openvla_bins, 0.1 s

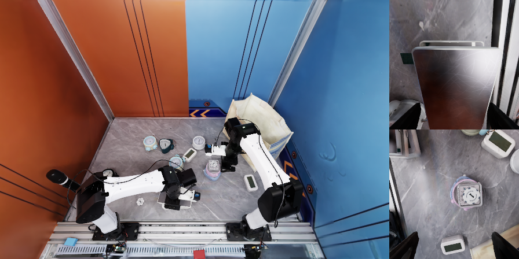R 135 153 774, -26 60 76, 11 -76 64, 93. L -88 334 780, 2 64 77, -14 77 -63, 80. Camera 901, 0 -65 -76

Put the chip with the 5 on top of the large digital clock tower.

128 128 128 128 128 128 255 124 121 120 129 131 129 218
